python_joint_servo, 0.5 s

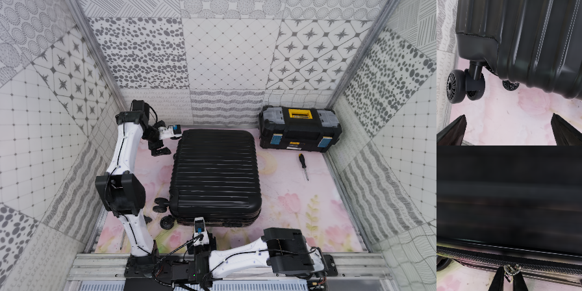R joints 95 124 85 -43 69 82, 122 118 97, 92 12 -37, 13 -99 0, 8. L joints 4 112 117 -75 22 83, 442 276 222, 33 -35 -88, -94 -19 -28, 90. Camera -106 62 887, 62 -1 -78, -1 -100 1
right.servo_j([1.655, 2.156, 1.480, -0.759, 1.206, 1.428])
right.gripper.move(0.008)
left.servo_j([0.061, 1.950, 2.046, -1.310, 0.377, 1.451])
left.gripper.move(0.090)

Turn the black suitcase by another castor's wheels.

right.servo_j([1.655, 2.156, 1.479, -0.760, 1.208, 1.430])
right.gripper.move(0.000)
left.servo_j([0.105, 1.703, 1.884, -1.372, 0.062, 0.431])
